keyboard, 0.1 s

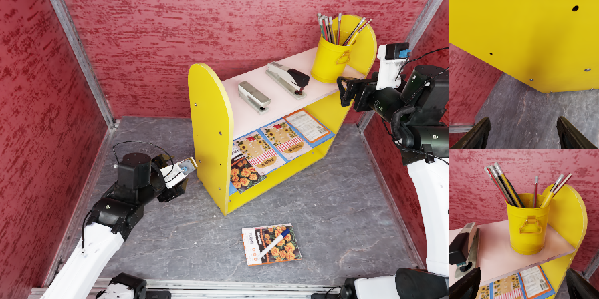R 337 378 544, -19 15 97, 98 0 19, 88. L -124 613 433, 41 47 79, 51 60 -62, 68. Camera 871, 1 77 64, 100 -2 0

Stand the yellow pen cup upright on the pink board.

R> f1
